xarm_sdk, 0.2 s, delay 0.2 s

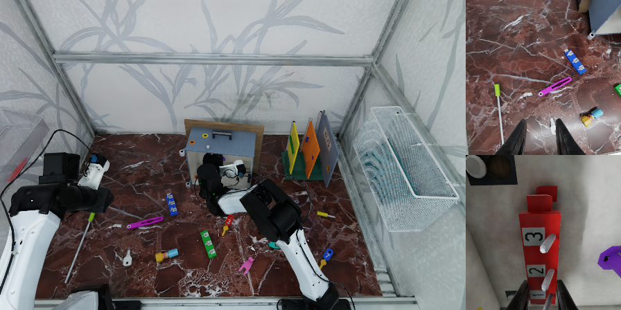R 503 -3 161, 99 -12 -2, -2 1 -100, 25. L 255 305 239, 53 -9 -85, -18 -98 -1, 31. Camera -151 -43 902, 65 -2 -76, -1 -100 2
right.set_servo_cartesian([503.4, -2.5, 160.8, -91.2, 0.6, -96.9])
right.set_gripper_position(228)
left.set_servo_cartesian([254.7, 304.5, 239.2, -179.6, -32.3, -10.8])
left.set_gripper_position(284)

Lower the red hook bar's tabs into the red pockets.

right.set_servo_cartesian([509.4, -3.4, 173.0, -90.6, 0.1, -97.3])
right.set_gripper_position(0)
left.set_servo_cartesian([254.7, 304.5, 239.2, -179.7, -32.3, -10.8])
left.set_gripper_position(281)
